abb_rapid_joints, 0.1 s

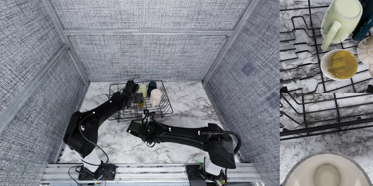R joints 68 107 77 -44 33 65, 234 33 107, 60 1 -80, -2 -100 -3, 79. L joints -27 101 76 -25 -7 -24, 426 101 157, 63 -19 -76, -10 -98 17, 92. Camera -61 65 795, 64 0 -77, 0 -100 0
T_ROB_R: MoveAbsJ [67.7,107.1,77.1,-43.7,32.7,65.0], vmax, fine, tool0;
T_ROB_R: g_MoveTo 79.4;
T_ROB_L: MoveAbsJ [-27.2,101.4,75.8,-24.5,-6.9,-23.6], vmax, fine, tool0;
T_ROB_L: g_MoveTo 92.4;

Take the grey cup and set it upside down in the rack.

T_ROB_R: MoveAbsJ [64.5,101.3,80.3,-45.9,23.8,67.0], vmax, fine, tool0;
T_ROB_R: g_MoveTo 38.0;
T_ROB_L: MoveAbsJ [-23.0,90.9,64.4,-12.1,3.4,-20.2], vmax, fine, tool0;
T_ROB_L: g_MoveTo 95.2;
